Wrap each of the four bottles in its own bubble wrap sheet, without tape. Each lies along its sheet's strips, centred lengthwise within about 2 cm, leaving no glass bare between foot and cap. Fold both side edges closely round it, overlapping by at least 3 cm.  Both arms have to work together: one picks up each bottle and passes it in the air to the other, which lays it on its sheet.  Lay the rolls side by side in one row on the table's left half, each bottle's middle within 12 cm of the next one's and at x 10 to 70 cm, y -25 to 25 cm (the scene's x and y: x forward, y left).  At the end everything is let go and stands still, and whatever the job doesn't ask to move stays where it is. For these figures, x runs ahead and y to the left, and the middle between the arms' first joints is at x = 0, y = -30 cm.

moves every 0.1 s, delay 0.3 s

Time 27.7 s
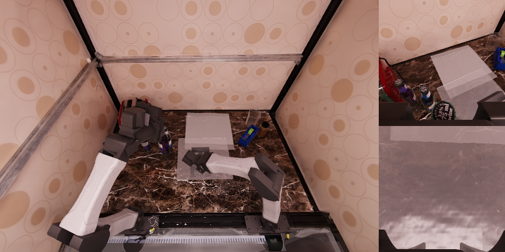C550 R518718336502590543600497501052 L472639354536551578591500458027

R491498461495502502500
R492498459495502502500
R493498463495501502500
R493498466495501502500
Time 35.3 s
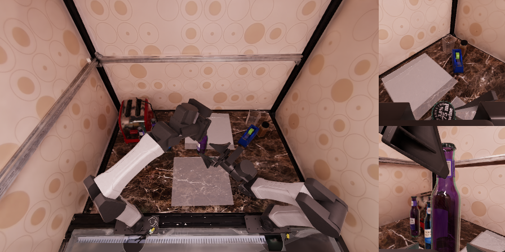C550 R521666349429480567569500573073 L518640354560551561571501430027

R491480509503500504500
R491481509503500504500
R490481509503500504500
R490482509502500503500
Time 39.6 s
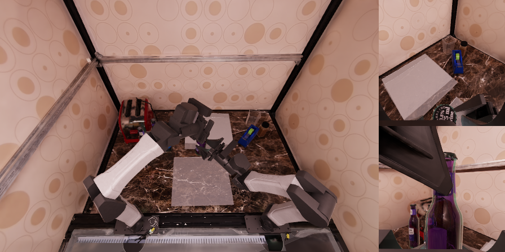C550 R515661355429477567568501573045 L518639354560551561571501430057

L501499502
L490486491
L479473480
L470468471500498499500
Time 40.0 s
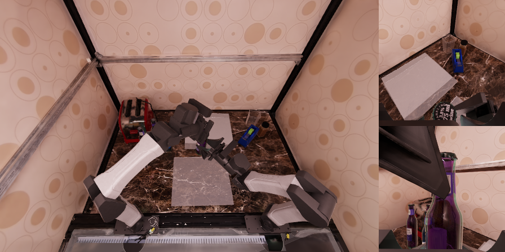C550 R515661355430477567569501572045 L518640354560551561571501430056

L467456469502496496500
L464475467498490497500
L464500469494485499500
R501508494490503496490 L463526471488481502500
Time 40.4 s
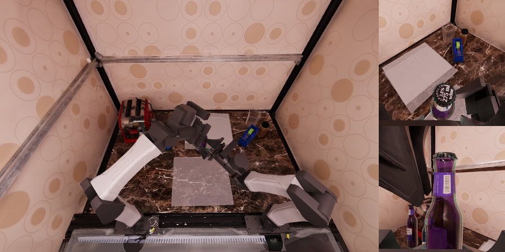C550 R515661355430477567569501572045 L512641348556559558571500430056

R501516489481507492490 L462544472484479506500
R501515486477511492490 L463548473483477506506
R502503490478515495490 L463545473484477505506
R504497494478518497490 L462543472485477505506
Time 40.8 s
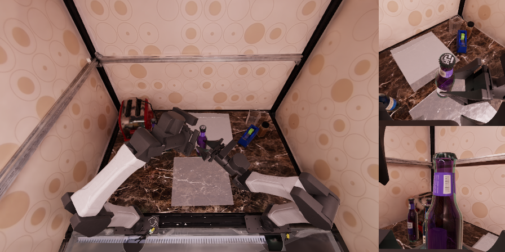C550 R515666353429488570570501571045 L501642337548565558579496439056

R505498496478519498490 L462542472485477504500
R504502495477520497490 L463543473485477505500
R502506494476520497490 L463544473485477505500
R499509494475520497490 L463544473485476505505
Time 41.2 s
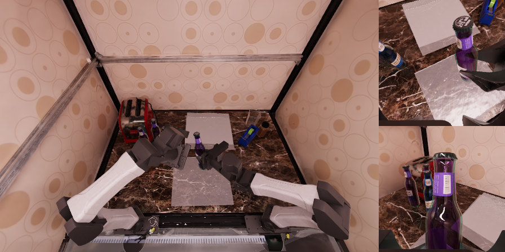C550 R516675346438523575578506563045 L489660327529581551591494458063

R496515495474520496490 L462544473485476505505
R496523493473519494490 L463544473485477505505
R495526491473519493490 L464545472484477505500
R494526490473519493490 L477528480490484503500
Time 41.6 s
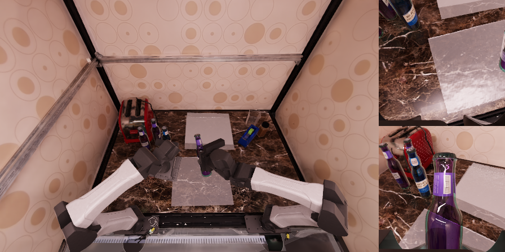C550 R518678340455551573588510547045 L477677316511592538598497479067

R493526489473519493490 L490511489495491500500
R492528486472518493490 L499499497500496498500
R493531485471518492490 L499498498500497498500
R494533484470518491490 L499499498
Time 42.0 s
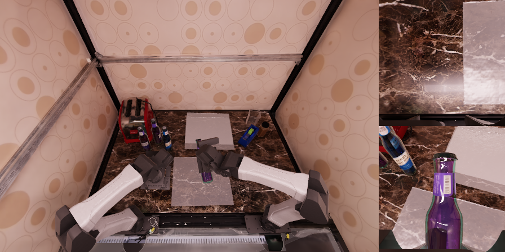C550 R520685336476576560595508529045 L466690309497597524600503499070

R496534483470518490490 L499499498
R498527489478514493490 L499499499
R498520494487510497490 L498500499
R500513497492506498490
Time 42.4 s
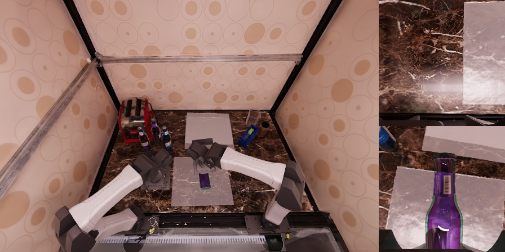C550 R519691330493592538599502513045 L466690308498597524600502501070

R502511498494505497490
R504512499495504497490
R506513499495504496490
R506513499495503496490
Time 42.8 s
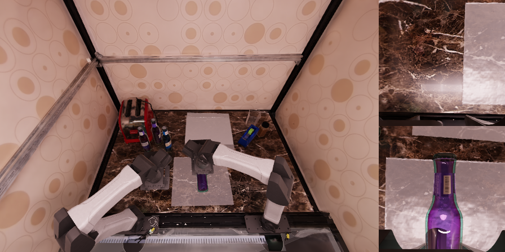C550 R517693328497596529600502506045 L466690308498597524600501502070

R504510498496502497490
R501505499
hold
hold
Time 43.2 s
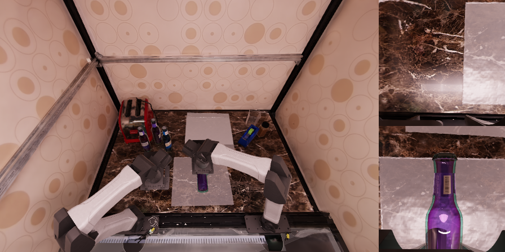C550 R518696328500597525600499503045 L466690308498597524600501502070

hold
hold
R502513498
R502524497
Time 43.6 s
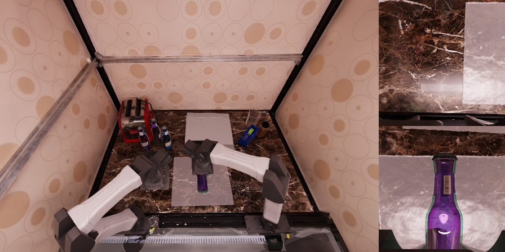C550 R518697328500597524600499502045 L466690308498597524600501502070

R504525496
R509526492499499496490
R506525493
R505526494
R507523494
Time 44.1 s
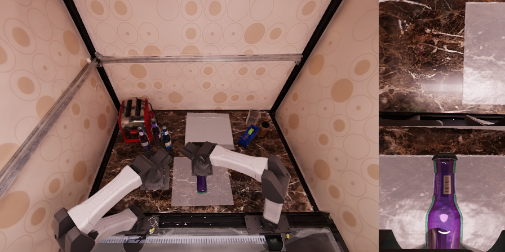C550 R518701328499597525600500502045 L466690308498597524600501502070

R507521494499500497490
R506519495
R505518495
R505517495
